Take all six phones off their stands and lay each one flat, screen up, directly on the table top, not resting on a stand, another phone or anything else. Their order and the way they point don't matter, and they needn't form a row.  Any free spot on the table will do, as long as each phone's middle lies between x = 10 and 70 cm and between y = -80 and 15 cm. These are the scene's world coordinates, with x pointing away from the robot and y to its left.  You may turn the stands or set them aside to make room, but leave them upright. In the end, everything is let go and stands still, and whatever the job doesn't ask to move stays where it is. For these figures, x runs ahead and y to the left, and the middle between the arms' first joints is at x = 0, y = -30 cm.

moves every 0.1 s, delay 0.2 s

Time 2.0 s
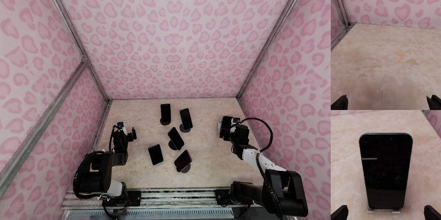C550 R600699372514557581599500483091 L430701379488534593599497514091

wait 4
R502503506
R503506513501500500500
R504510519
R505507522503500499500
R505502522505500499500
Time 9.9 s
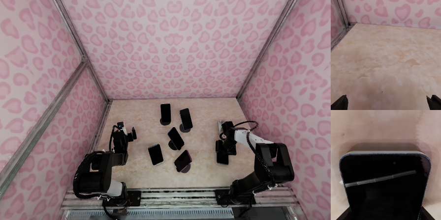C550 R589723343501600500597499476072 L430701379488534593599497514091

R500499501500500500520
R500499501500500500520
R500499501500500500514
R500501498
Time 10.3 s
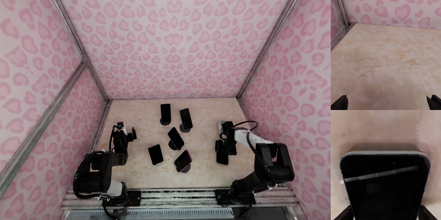C550 R589722344501600500597499475082 L430701379488534593599497514091

R500502497
R500502497
R500496493497500500500
R500490489495500500500
R499479493497500500500
R499469500500500500500
R487463518509496500500
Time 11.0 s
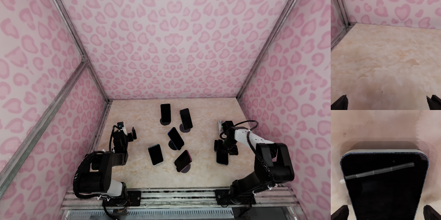C550 R589721343501600498597498475089 L430701379488534593599497514091

R475463531516492500500
R460464541521487500500
R451464549524485501500
R447463557528483501500
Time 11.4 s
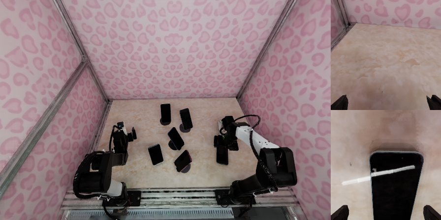C550 R587712347501600504598500478089 L430701379488534593599497514091

R445461562531483501500
R444463564532482501500
R442464566533481501500
R442468565533480501500
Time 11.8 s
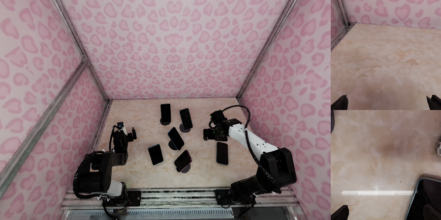C550 R569702359495597526600506498089 L430701379488534593599497514091

R440468564533480500500
R445470557530482500500
R450470552527484501500
R464476540521489501500
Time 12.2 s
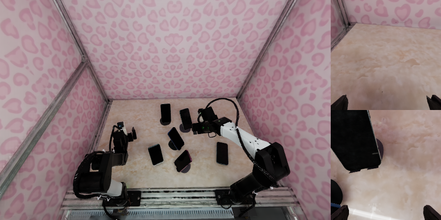C550 R549695375484586549597506522089 L430701379488534593599497514091

R474480530515493501500
R484484521511496501500
R489485517510498501500
R491487514509498501500
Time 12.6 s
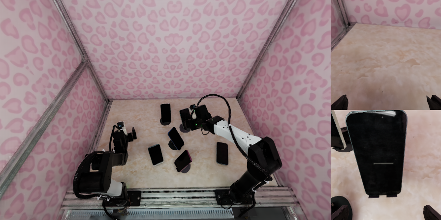C550 R539692383477579557594503533089 L430701379488534593599497514091

R492487513508499501500
R492488512508499500500
R492488512508499500500
R493489511507499501500
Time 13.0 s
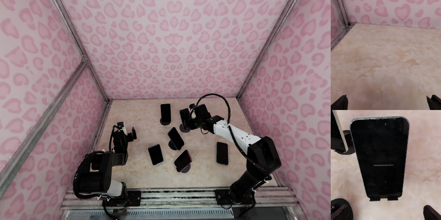C550 R539692384477578558594503534089 L430701379488534593599497514091

R496491509505499501500
R498494506503500501500
R499497503
hold
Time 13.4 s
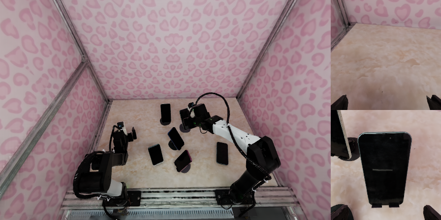C550 R537689386476575562594502535089 L430701379488534593599497514091

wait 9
R500504502501500500500
R499508504503500500500
R497515511504500501500
R496521514505500501500
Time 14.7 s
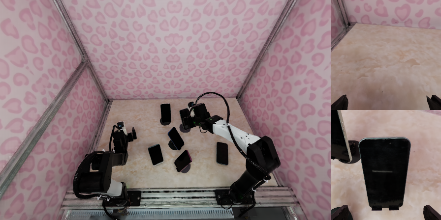C550 R536688387475574563594502535090 L430701379488534593599497514091

R497520512504500500500
R498517512503500500500
R498511513503500500500
R498509513
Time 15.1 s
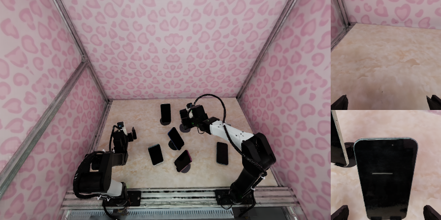C550 R535694390475572564594502535090 L430701379488534593599497514091

R498508512
R498504511
R498499511504500501500
R498498512504500501500
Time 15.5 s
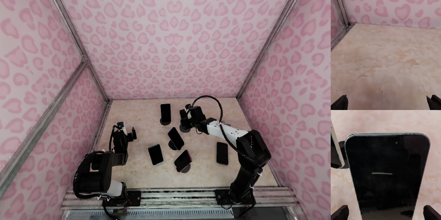C550 R533699393475573564594501535090 L430701379488534593599497514091

R499499512503500501500
R499500512
R499499509
R501497507
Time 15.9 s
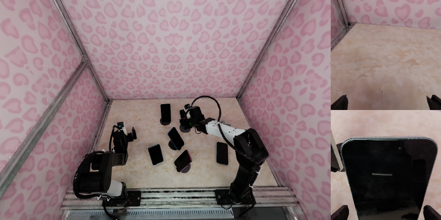C550 R532700395475572565593501536090 L430701379488534593599497514091

R501495505
R501495505
R501495505
R501495505
R502496504
R501497503
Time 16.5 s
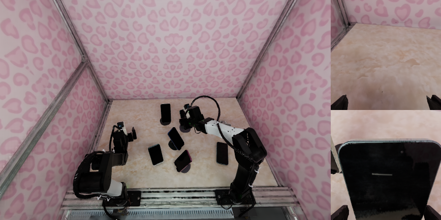C550 R532701395474572565593501536090 L430701379488534593599497514091

R501498502
R499499500
hold
hold
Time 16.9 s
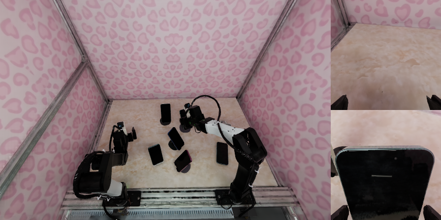C550 R532700397474570566594501535090 L430701379488534593599497514091

hold
R500500500500500500470
R500500500500500500470
R500500500500500500483
R500500500500500500489
R500500500500500500489
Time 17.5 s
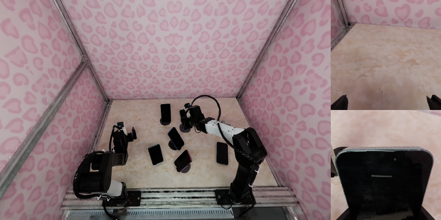C550 R532700397475570566594501535072 L430701379488534593599497514091

R500500500500500500489
R498489505502500501490
R496478511504500502490
R494466517505500502490
R493456521506500502490
R505460512501500500490
R519469500495500498490
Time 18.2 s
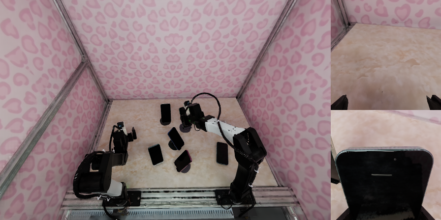C550 R531694400474568568594501535072 L430701379488534593599497514091

R545488482481499493490
R563499469471499490490
R574508467466499489490
R577518467464499488490
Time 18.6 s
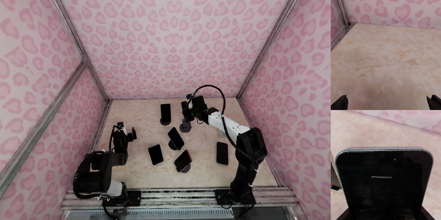C550 R537686403476573564594501535072 L430701379488534593599497514091

R566542472461500488490
R555563474458501488490
R536577475458502489490
R522578475460502490490
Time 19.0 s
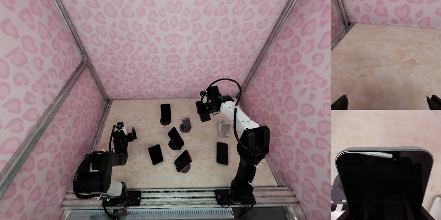C550 R563688402488589543596499529071 L430701379488534593599497514091

R506562479470501492490
R497547484478501494490
R496532485486500496490
R495523488492500498490
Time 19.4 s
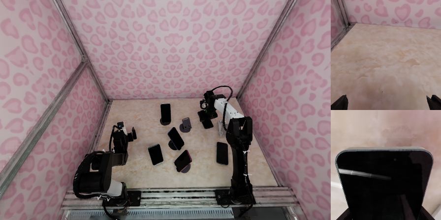C550 R570711402497599514596499526071 L430701379488534593599497514091

R497519484493500498490
R499519481492501498490
R500516480491501498490
R500512481491501498490
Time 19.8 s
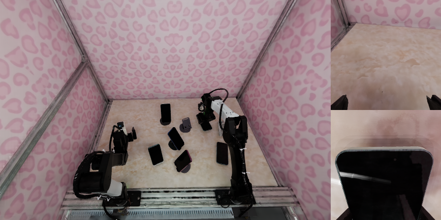C550 R569720402499600507596499527071 L430701379488534593599497514091

R500510482492501498490
R500508482492501498490
R499507482492501499490
R499508482492500499490
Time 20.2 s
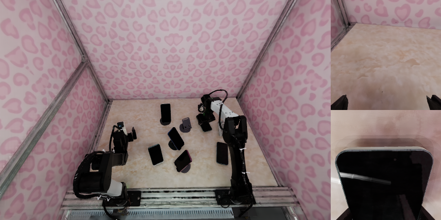C550 R569722402499600506596499527071 L430701379488534593599497514091

R500507483493500499490
R500507485494500499490
R500504490496500499490
R500500496
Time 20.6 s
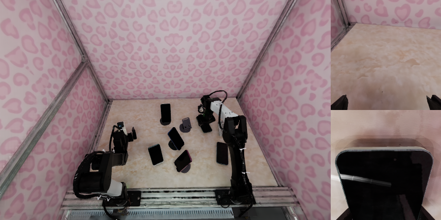C550 R569723399500600502596500527071 L430701379488534593599497514091

R500500497
hold
hold
R500500499499500500520
R500500499499500500520
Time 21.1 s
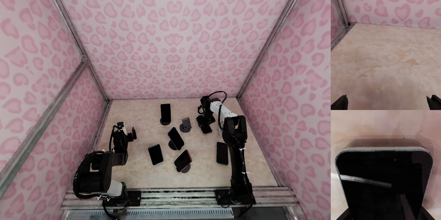C550 R569723398500600501596499527071 L430701379488534593599497514091

R500500499500500500514
R499500502
R499500503
R499499504
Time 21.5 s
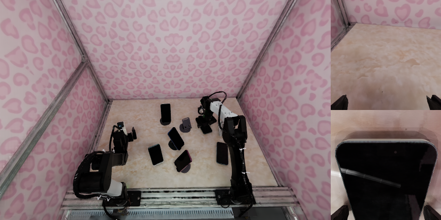C550 R569724396501600499596500527089 L430701379488534593599497514091

R500492500500500500500
R500486496498500500500
R500474499500499501500
R499464503502497501500
R495453498508491505500
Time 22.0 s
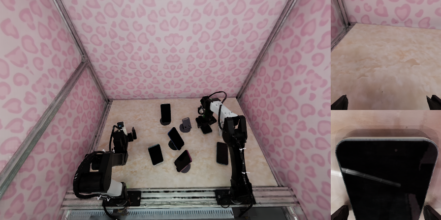C550 R569722396501600498596500527089 L430701379488534593599497514091

R492443490513485509500
R476437475517480512500
R460430472521477514500
R442439473523477514500
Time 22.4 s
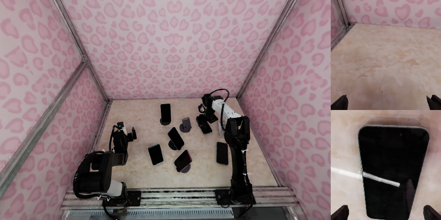C550 R569716394499600500595501531089 L430701379488534593599497514091

R430452475521478514500
R427467474518480513500
R429474474517482513500
R432477471517484512500
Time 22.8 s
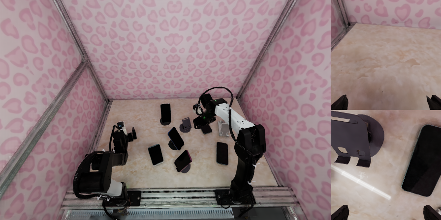C550 R552697380484598515584505553089 L430701379488534593599497514091

R432476469517485513500
R440478468516487513500
R448481469514489512500
R464485477510493509500
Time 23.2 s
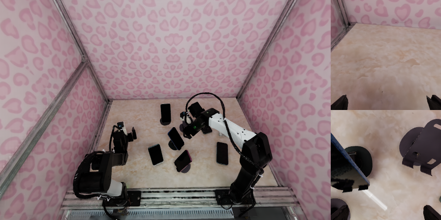C550 R531695365473594520571505570089 L430701379488534593599497514091

R475486486507496507500
R487486498506499506500
R494487505506501505500
R497487507506501504500
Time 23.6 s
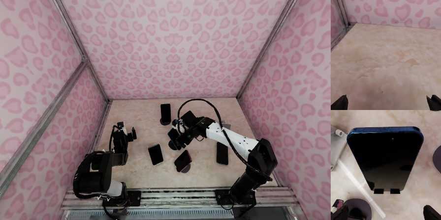C550 R520694354466592521563505578089 L430701379488534593599497514091

R497486508506501504500
R497486507506501504500
R497486507506501505500
R497487506505501504500
